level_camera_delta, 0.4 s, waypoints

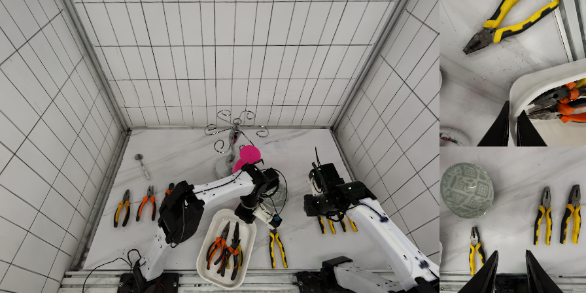R 322 748 344, 0 96 29, 100 0 0, 40. L 98 807 329, 2 99 -17, -54 -13 -83, 9. Camera 884, -1 76 65, 100 1 0

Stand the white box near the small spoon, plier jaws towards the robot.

R501500500500500500501 L481474485495499503491
